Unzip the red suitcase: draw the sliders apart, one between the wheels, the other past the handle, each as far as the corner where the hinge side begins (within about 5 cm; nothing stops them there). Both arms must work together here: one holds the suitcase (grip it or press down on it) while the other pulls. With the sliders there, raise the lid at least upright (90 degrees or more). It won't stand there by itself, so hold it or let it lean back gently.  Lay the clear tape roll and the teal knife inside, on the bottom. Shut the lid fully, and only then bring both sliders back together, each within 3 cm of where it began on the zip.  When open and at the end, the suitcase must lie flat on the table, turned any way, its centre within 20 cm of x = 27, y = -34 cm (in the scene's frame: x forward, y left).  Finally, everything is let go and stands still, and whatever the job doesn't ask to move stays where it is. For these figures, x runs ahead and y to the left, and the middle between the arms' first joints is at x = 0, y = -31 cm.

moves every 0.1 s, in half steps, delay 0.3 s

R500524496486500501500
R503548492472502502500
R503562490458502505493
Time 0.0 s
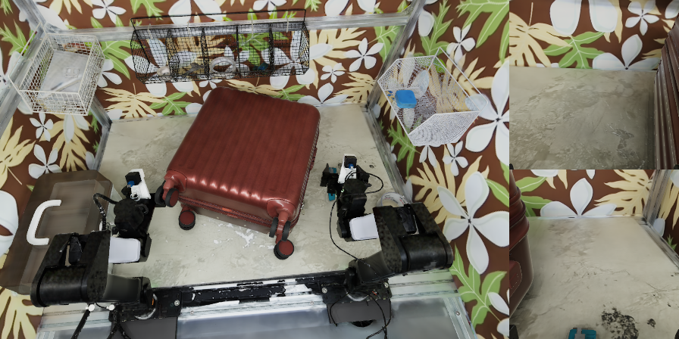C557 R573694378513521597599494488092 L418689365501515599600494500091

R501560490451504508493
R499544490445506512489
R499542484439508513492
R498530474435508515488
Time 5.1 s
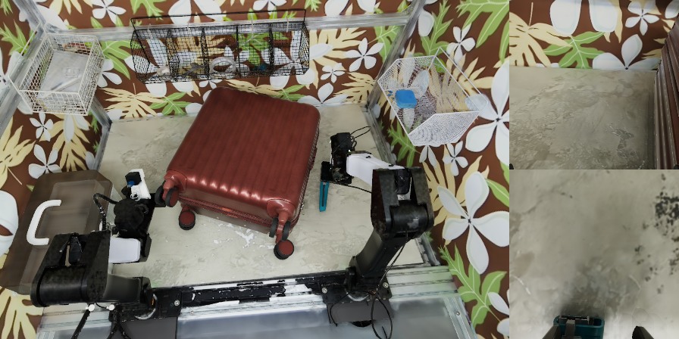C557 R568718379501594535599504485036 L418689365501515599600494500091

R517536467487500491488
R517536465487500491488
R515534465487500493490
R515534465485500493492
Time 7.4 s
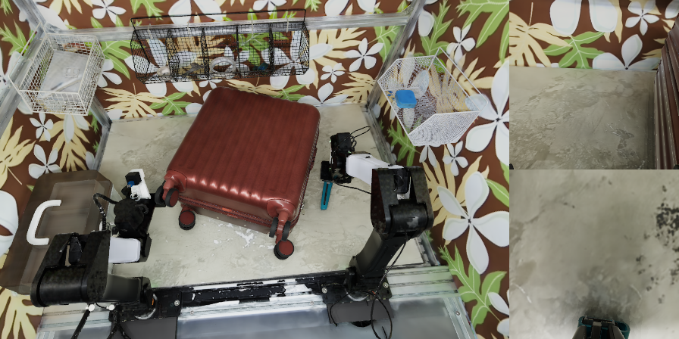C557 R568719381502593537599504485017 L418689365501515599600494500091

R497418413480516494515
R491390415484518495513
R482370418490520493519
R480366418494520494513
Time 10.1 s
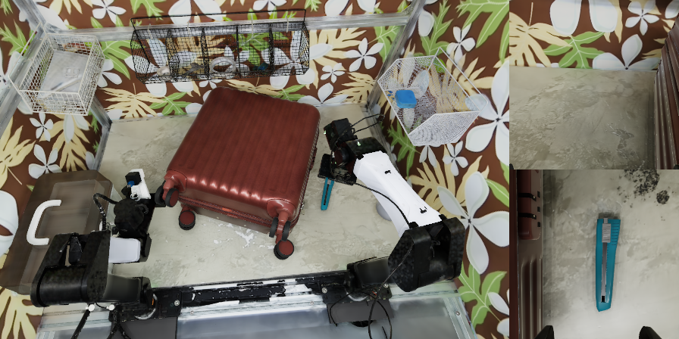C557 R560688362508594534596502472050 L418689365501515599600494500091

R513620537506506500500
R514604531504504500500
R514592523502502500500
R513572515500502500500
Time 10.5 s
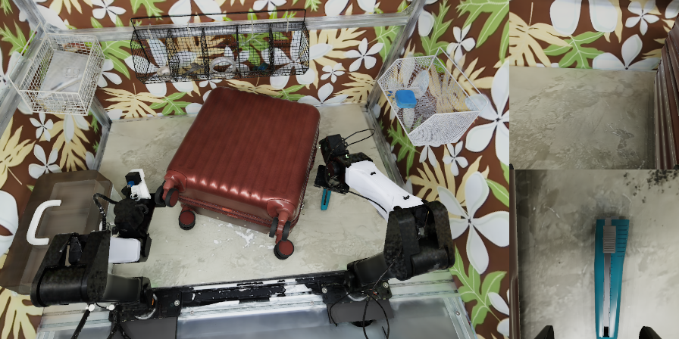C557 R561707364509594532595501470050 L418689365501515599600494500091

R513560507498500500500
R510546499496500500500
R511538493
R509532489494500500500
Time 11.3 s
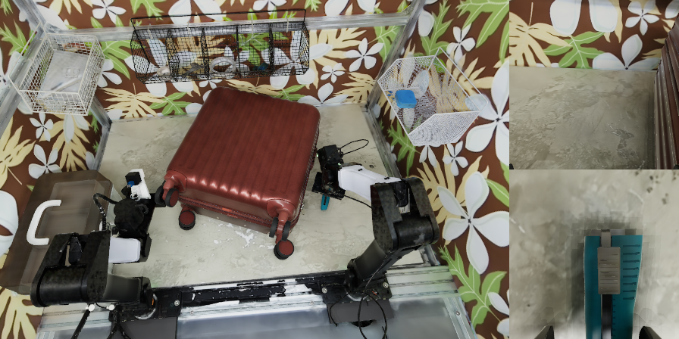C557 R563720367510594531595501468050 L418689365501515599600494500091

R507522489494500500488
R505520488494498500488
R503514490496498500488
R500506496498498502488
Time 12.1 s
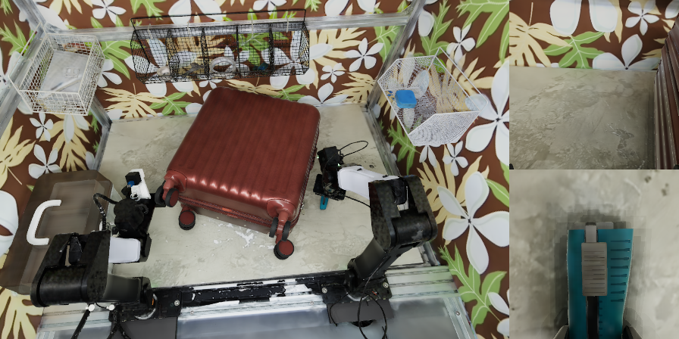C557 R564722366511595530595500468030 L418689365501515599600494500091

R500506494498500500504
R500506494
R500506494
R500506494
R500506494
R500506494
R500506494
R503500484494500500500 L500506500496502500500
R504496476490500499500 L498512500492506499500
R504478470488500499500 L490510503488506497500
R505460464486500497500 L483500509488508495500
R503432468488496499500 L474468522490506495500
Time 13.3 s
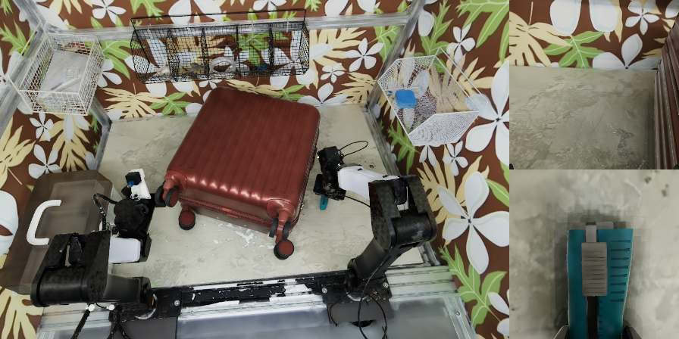C557 R564722366511595530595500468030 L418690364501517599600493500091

R497408482494492500500 L471446532492504493500
R502400496506482502500 L473420534493500489500
R510406497510474505500 L476414530489498487500
R534434481510466505500 L483408517481492482500
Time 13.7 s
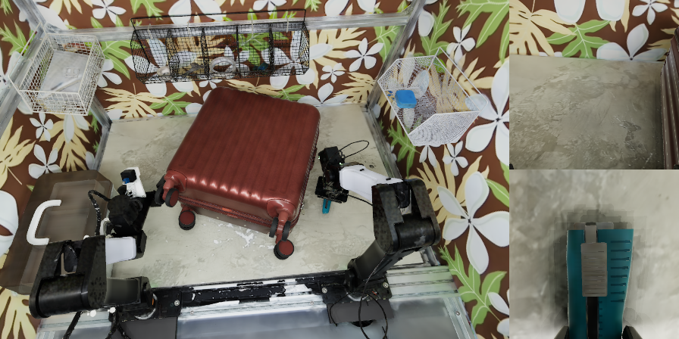C557 R565717361512597523595496469030 L413687367501521598600492501091

R550454474512462505500 L486408503478488478500
R559488466512466503500 L498418480470482474500
R559514464512468501500 L505430464462478469500
R544530481514478499500 L526452444454476468500
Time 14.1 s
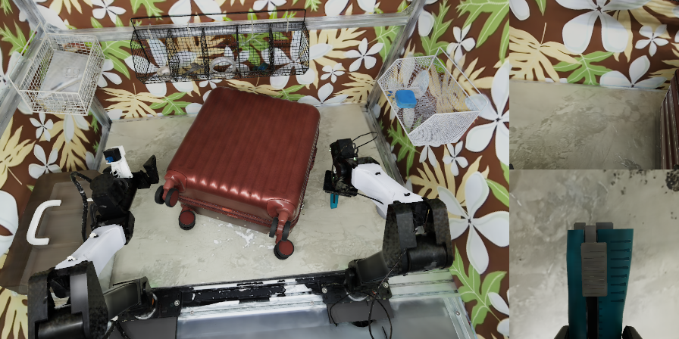C557 R571707360508595530598499479030 L410667372500520598599487503091

R530534496516486499500 L540466429450476468500
R513532511516492501500 L559490414446480474500
R503532518514498501500 L565504407446482478500
R497526518510500503500 L578520404445490486500
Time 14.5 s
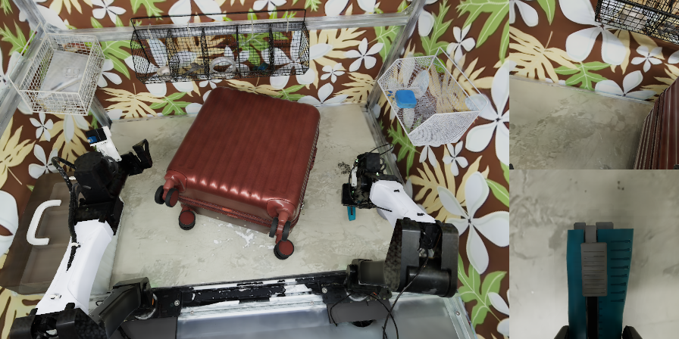C557 R582714351507596529599497486030 L415651367497532595596475512091

R493524511506500502500 L580526402448494492500
R493512510506500504500 L582530404452500502500
R493506510504500504500 L579528408455504509500
R493500510 L577530410461510515500
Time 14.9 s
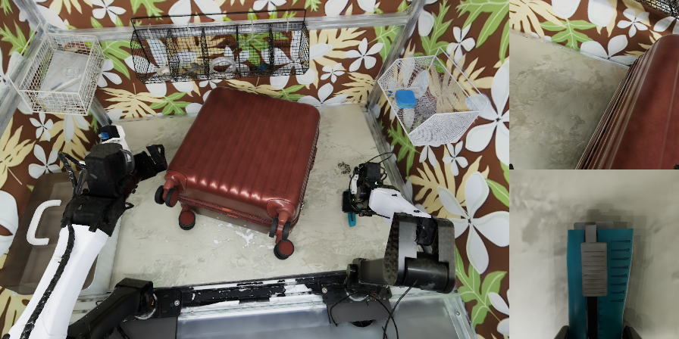C557 R583721351506595530599498487030 L432649355503553585594470516091

R493498508 L575528412466512519500
R493498508 L573522409472516522500
R493498508 L573514413478518524500
R493498508 L571510415484518525500
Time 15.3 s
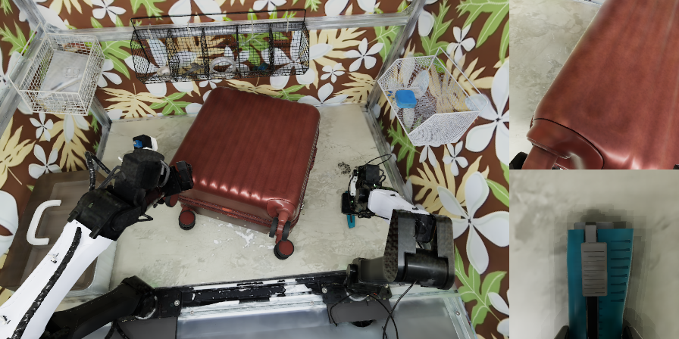C557 R583722350506595530599498487030 L451653342511569571597477508091

R493498508 L571506415490520525500
R493498508 L573504415496520526500
R496498506 L577500420502520524500
R496498504 L582496424509516519500
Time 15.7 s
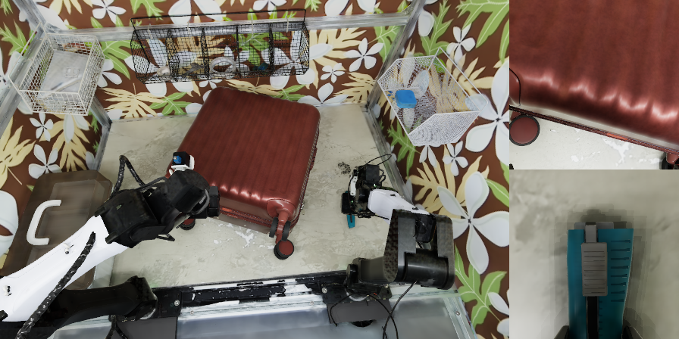C557 R582722351506595530599498487030 L470656327516578561599487490091

L586494430515512513500
L593494441519506508500
L598496454522500504500
L588496473522494500500
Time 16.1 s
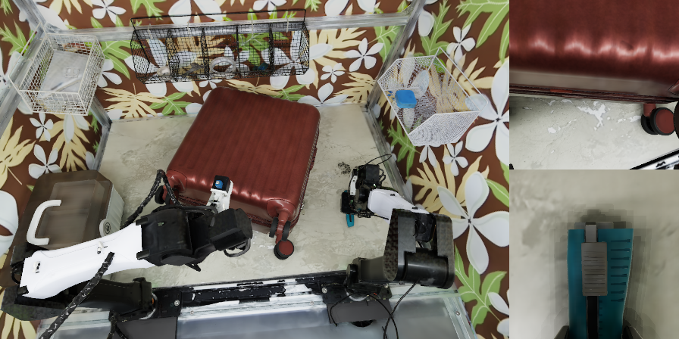C557 R582722351504595531599500487030 L488658311520580557596497472091

L577498484522492498500
L550496498518492497500
L538492503514492497500
L517486507510494499500
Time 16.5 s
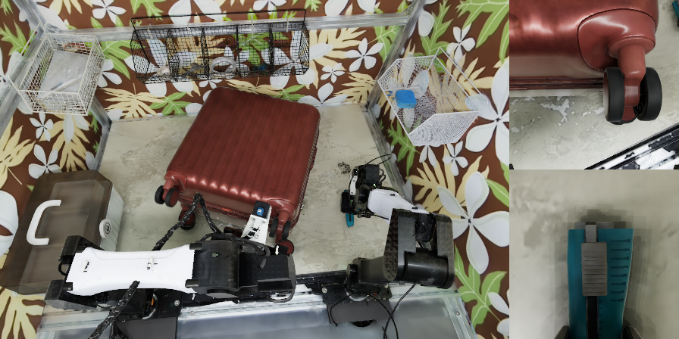C557 R582722351504595531599500487030 L506661303520576562595501467091

L505484508510494499500
L495484508508496501500
L493486508508496501500
L493486508508496503500
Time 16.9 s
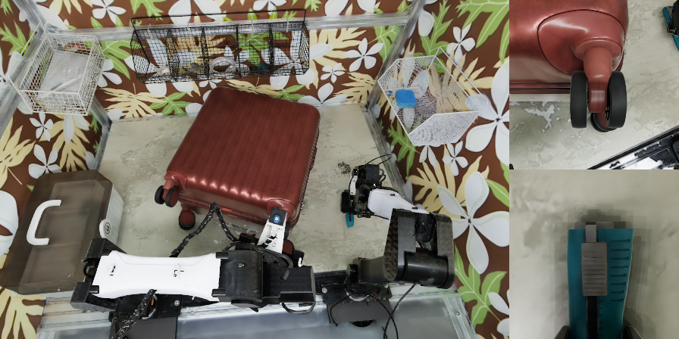C557 R582722351504595531599500487030 L511662302520574564595501469091

L493486508508496503500
L493488508508498503500
L492496505506498504500
L492500503
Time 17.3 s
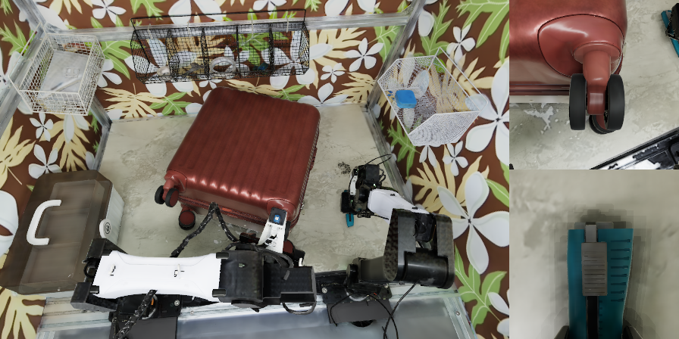C557 R582722351504595531599500487030 L512660302521573565595499470091

L494502502
L498502500
hold
hold
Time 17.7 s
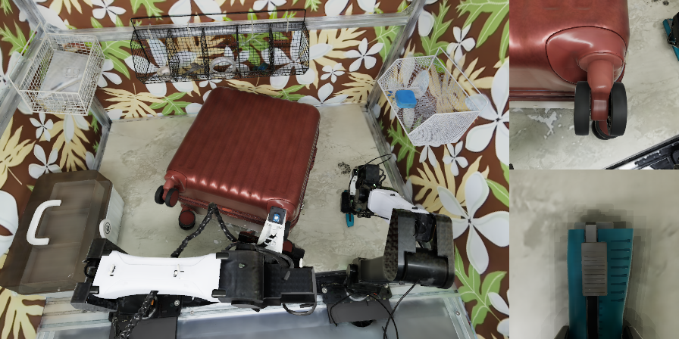C557 R582722351504595531599500487030 L511660303519571567596502471091

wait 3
L516506503498502494500
L531512508499506488500
R500500500500500500521 L542530521497506488500
R500500500500500500521 L548546532497508488500
R498500494498500500514 L540558547497504490500
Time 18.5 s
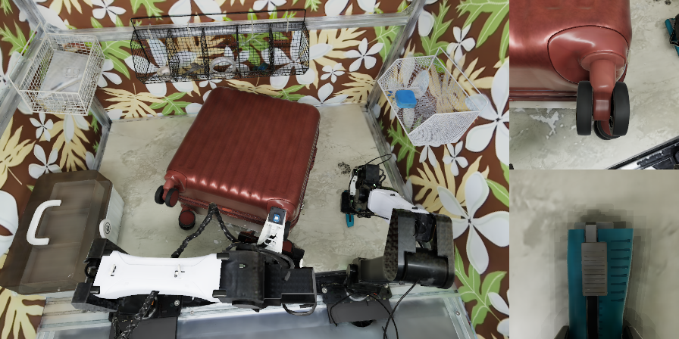C557 R582722351504595531599500487030 L512660303521571567596500470091

R499500488496500500500 L538568551496506494500
R496490476492500501500 L529564544496504498500
R495480465488500501500 L521556538496504500500
R495460461488500501500 L512542525494504500500
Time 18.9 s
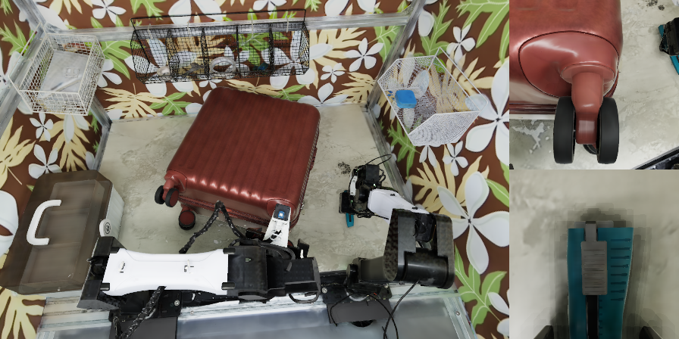C557 R582722351504595530599500487050 L516668310522570568596498471091

R495442463490500501500 L505532518494504502500
R496432474496500500500 L503522510494504502500
R498432480500500500500 L502518504496504502500
R499448488502500500500 L502518500496504502500
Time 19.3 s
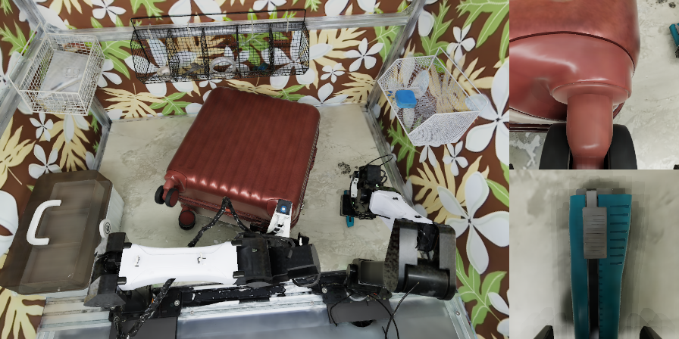C557 R581717346504596527599500487050 L517674315521570568596499472091

R498462496502500500500 L500518500496504502500
R500478502 L502516500494502502460
R499486508502500500500 L502516500494502502460
R501490508 L502512500496502500460
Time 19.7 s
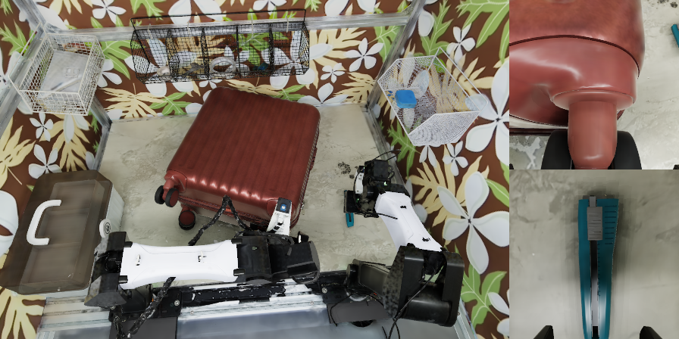C557 R581707345504595530599500486050 L517674315521570568596499471091

R501494508 L500508502498502500460
R501494508 L502506500498502500460
R501494508 L502506500498502500460
R501494508 L502506500498502500460
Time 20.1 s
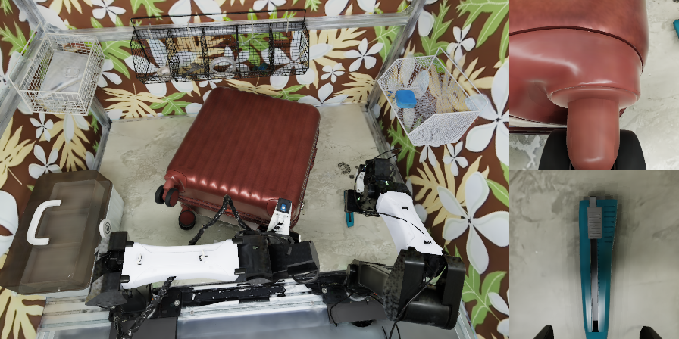C557 R581706345504595530599500486050 L517676315521571567596500471046

R501494508 L502506500
R501494508 L502504500
R500496506 L502504500
L502506500
L502506500
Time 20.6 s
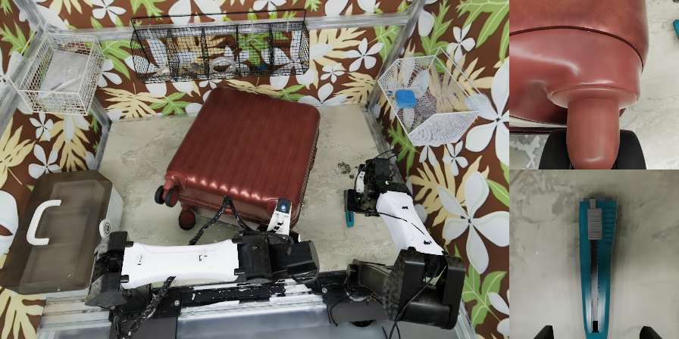C557 R581706346504595531599500486050 L517676315521571567596499471046

L502506500
L509508493496510502490
L515508487494518504490
L526510474493532508490
L535510465491544511490
L532510452491562515490
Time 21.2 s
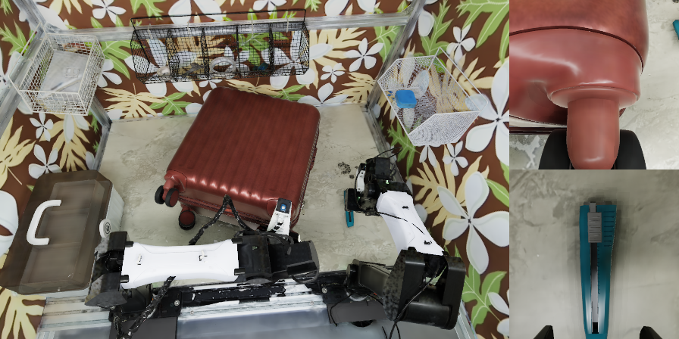C557 R581705346504595531599500486050 L517676315521571567596499471046

L529510442491576517490
L511510435490588519490
L498508426492596519490
L478508422492602519490
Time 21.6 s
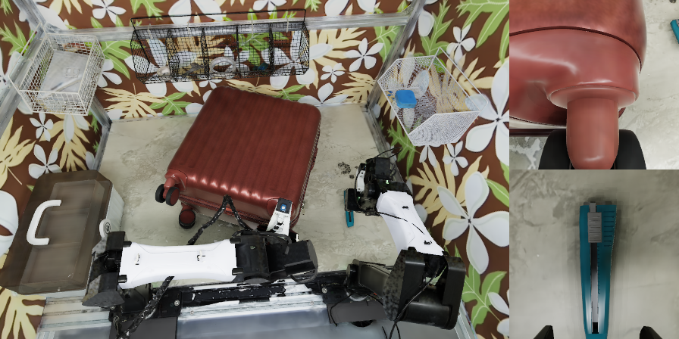C557 R581705346504595531599500486050 L516676316524570567594501466046

L462508419494604520490
L452508424496606520490
R500500498 L447508428496606520490
R495494490502500502500 L447506434501606516490
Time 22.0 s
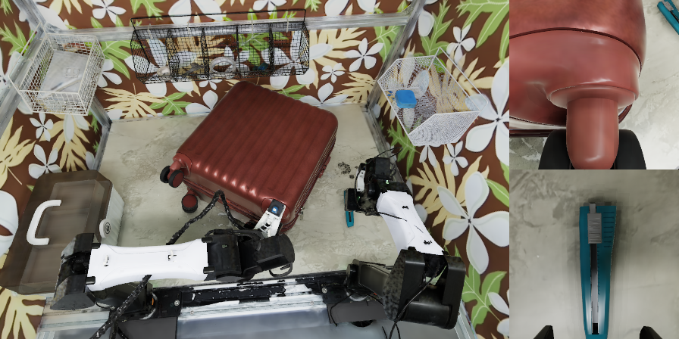C557 R581705346504595531599500486050 L507676315535570562583508444046

R491488483504502504500 L447504438503608514490
R478472468513504507500 L451500440507612511490
R466460451519504510500 L454496442510614507490
R449448438531502512494 L460492449516614501490
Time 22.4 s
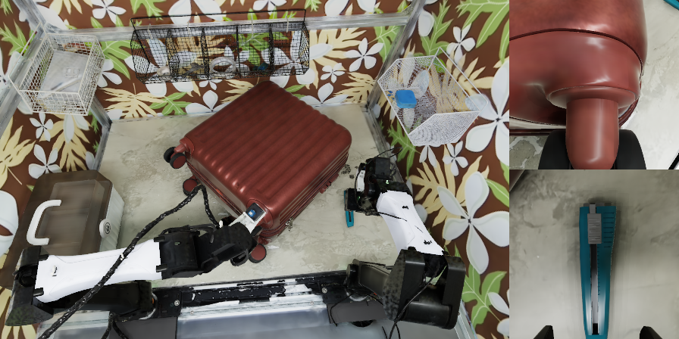C557 R581704346504594532599500486050 L493675316547571553565513425046

R437444431537502515494 L466484453520616498490
R422442444545496518490 L469480463527612494490
R417444457549494518493 L472474474531608490490
R404456476549486518491 L473472488535602489490
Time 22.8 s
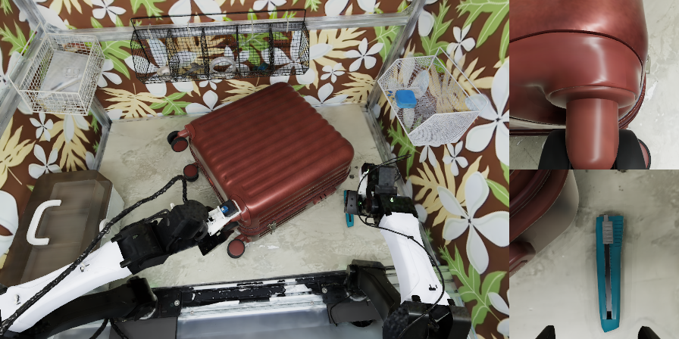C557 R574692341501585553599507487045 L478675321555570545546519413046

R396462492547482518494 L474470502537594489490
R383468503547478518492 L475470518535584491490
R377464512549478520495 L473468532535574493490
R369468506548478522493 L479470534531560492490
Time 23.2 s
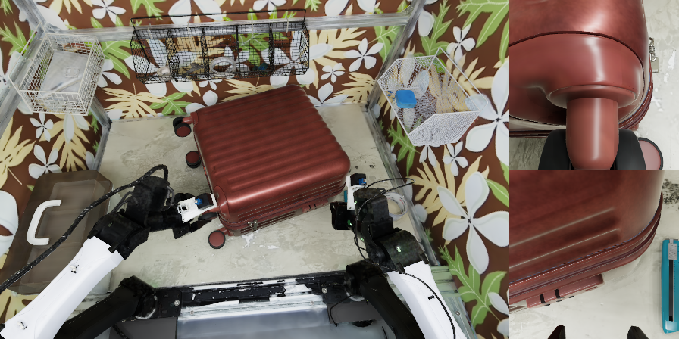C557 R554683334479566572598519511034 L464675330562568539527528408046

R365472501547478520495 L481474535528548496490
R363478485547478518500 L488480523520532498490
R364476475547478520500 L493484517512520499490
R371478462545478518500 L497490508504508502490
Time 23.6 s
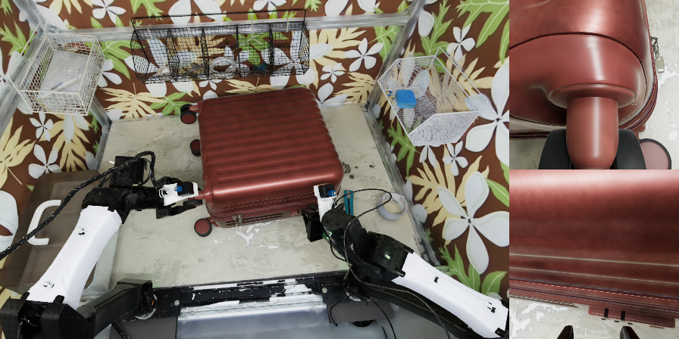C557 R530681331457551575590520539025 L455675340568566531512532406046

R379480456543480517500 L498494504500498504490
R399486460537482513500 L498498500498494506490
R419494464531484508500 L494500500494490506490
R450500478522490504500 L494500498494490506490
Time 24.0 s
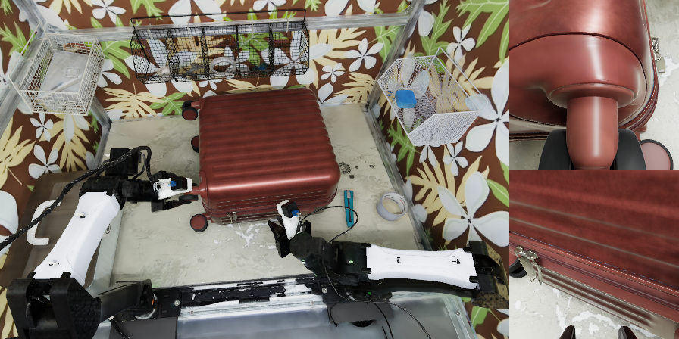C557 R507685322442538572580511559025 L453675342569566529509532406046

R471508484514494499500 L496500496494492506490
R490504495510500499500 L496500496496492506490
R498498500508502501500 L496500496494492504490
R502492502506502502500 L496500496494492504490
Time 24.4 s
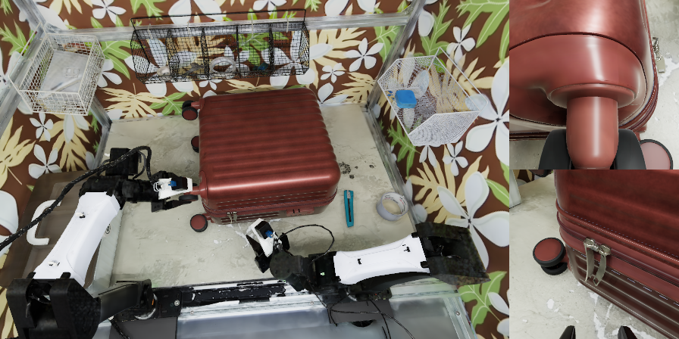C557 R496689317436533569574502568025 L453675342569566529509532406046

R504492502506502502500 L496500496494492504490
R506494502 L496500496494492504490
R506494502 L496500496494492504490
R506498502 L496500496494494502490
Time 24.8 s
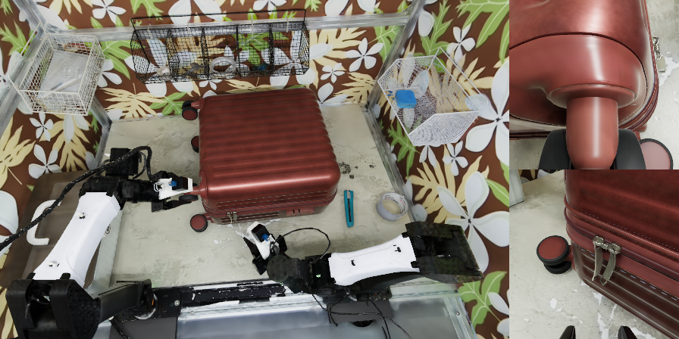C557 R495689316435533569573501568025 L453675342569567530510532406046

R506500502 L498500496496496500490
R506502500
R504502500
hold
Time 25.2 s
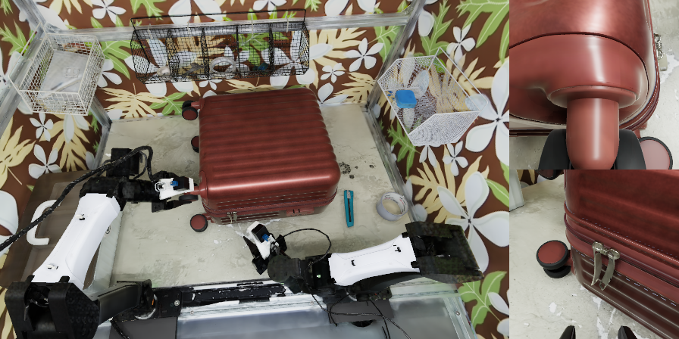C557 R495688317436531570574500568025 L453675342567568530511532406046

hold
hold
hold
hold
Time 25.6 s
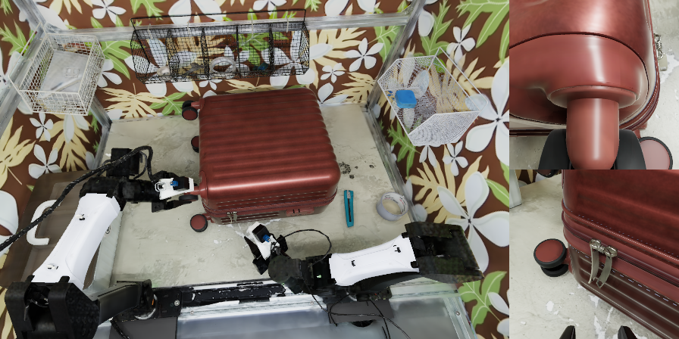C557 R495689317436531570574499567025 L453675342567568530511532406046

hold
hold
hold
hold
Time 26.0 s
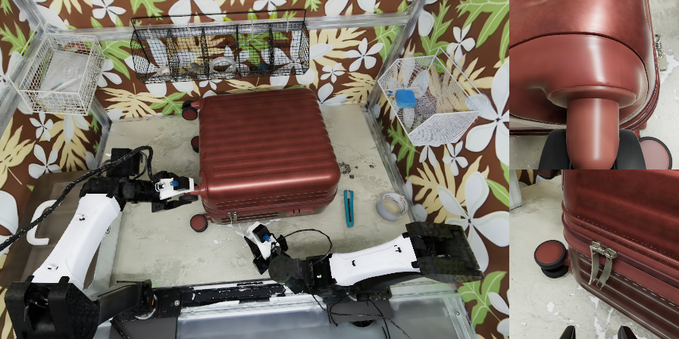C557 R496688317436530570574500567025 L453675342567568530511531406046

hold
R490498503500498504500
R479494506499496508500
R469498518499496508500
R460504529500494506500
R455510539500496504500
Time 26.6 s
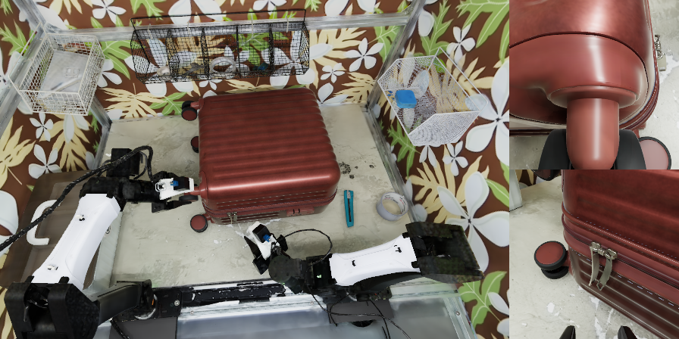C557 R495688317435529570574501568025 L453675342567568530511531406046

R449506542500496504500
R447500538500496506500
R449496534499496508500
R456496527502496506500
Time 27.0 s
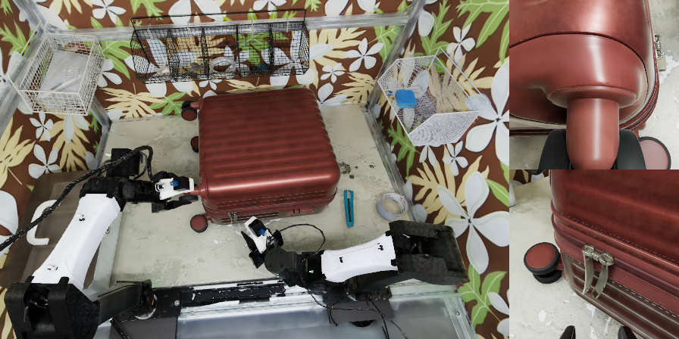C557 R492693323437532571575499566025 L453675342567568530511531406046

R462498523
R466496519500496504500
R471492518
R473492514500498506500
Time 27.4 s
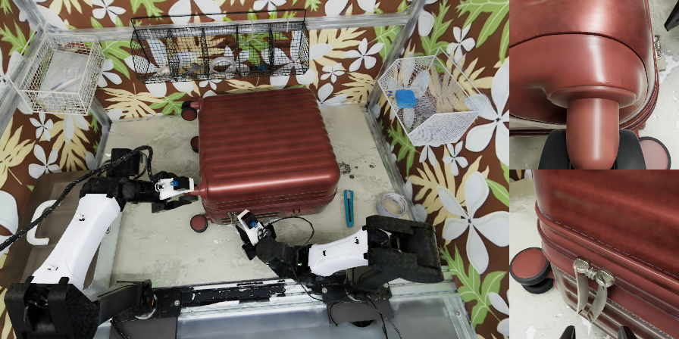C557 R488695328438532571575499566025 L453675342567568530511531406046

R477494510
R479496506
R481492507
R483490507
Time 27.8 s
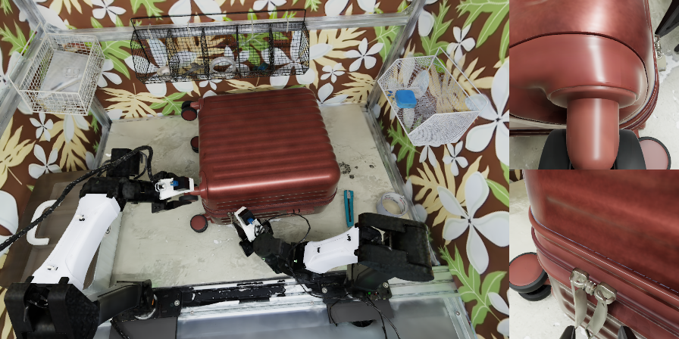C557 R486696330438532571575499566025 L453675342567568530511531406046

R483492507
R484492505500498502495
R486494503500498502495
R490496501500500500492
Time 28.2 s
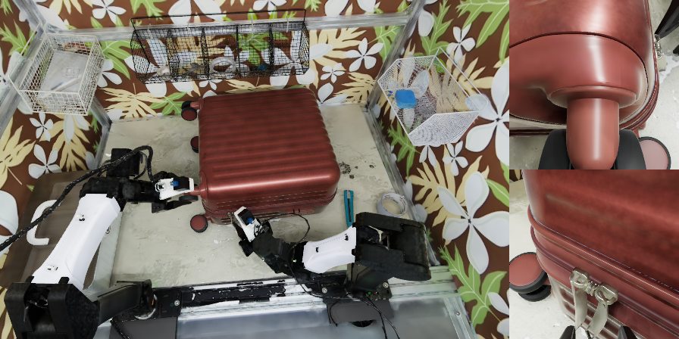C557 R486696330438532571575500566025 L453675342567568530511531406046

R496502500500500500492
R498502500500500500492
R502502500500500500494
R502500500500500500495
